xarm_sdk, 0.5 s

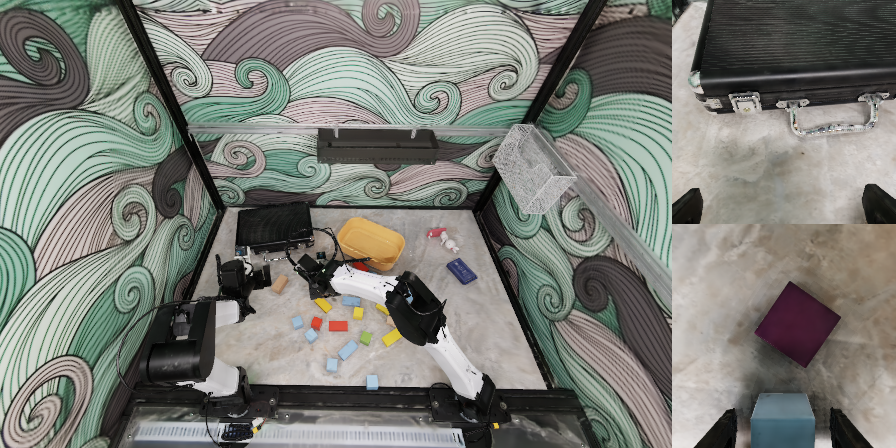R 337 93 20, 39 6 -92, 17 -99 1, 54. L 377 335 78, 85 4 -53, 8 -100 5, 93. Camera -116 45 886, 66 1 -76, 2 -100 0
right.set_servo_cartesian([336.6, 92.8, 19.8, 179.4, -23.4, 9.9])
right.set_gripper_position(495)
left.set_servo_cartesian([376.8, 335.2, 78.0, 174.4, -57.7, 9.2])
left.set_gripper_position(850)

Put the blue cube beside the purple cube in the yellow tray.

right.set_servo_cartesian([336.5, 92.6, 23.4, 179.4, -23.4, 10.4])
right.set_gripper_position(108)
left.set_servo_cartesian([376.8, 335.2, 78.1, 174.4, -57.7, 9.2])
